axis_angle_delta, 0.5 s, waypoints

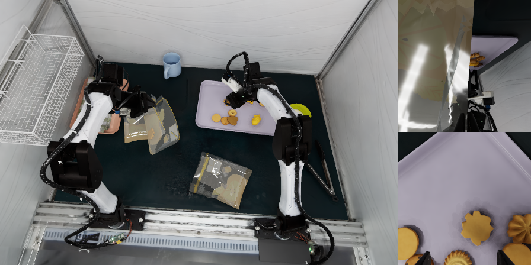R 525 -111 77, 34 41 -85, 74 -67 -3, 56. L 387 197 199, 32 -65 -69, 95 26 20, 2. Camera -117 14 961, 47 1 -88, 6 -100 2

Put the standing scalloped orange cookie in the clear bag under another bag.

right position: 0.8 -0.9 -0.7; rotation: -0.53 -0.05 -0.85 2.9; gripper: 5.7
left rotation: 0.76 0.49 -0.42 0.1; gripper: 0.0
